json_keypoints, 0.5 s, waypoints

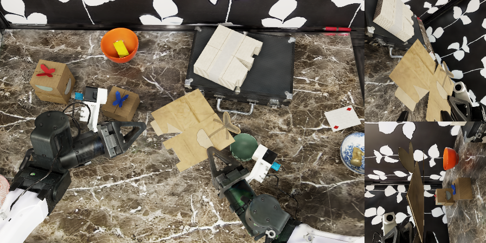R 258 -54 177, 86 50 -2, -2 -2 -100, 2. L 301 110 221, 48 -83 -27, -36 -48 80, 30. Camera -1 -3 939, 40 2 -92, 1 -100 -2
{"right": {"points": [154.6, -114.9, 179.6, 258.3, -54.1, 187.8, 257.9, -54.5, 165.6]}, "left": {"points": [243.0, 209.7, 254.5, 292.1, 98.2, 241.3, 310.2, 121.9, 201.6]}}

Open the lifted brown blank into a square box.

{"right": {"points": [154.6, -114.9, 178.6, 258.3, -54.1, 184.7, 257.9, -54.6, 164.7]}, "left": {"points": [242.9, 209.7, 254.5, 292.0, 98.1, 241.6, 310.2, 122.0, 201.4]}}
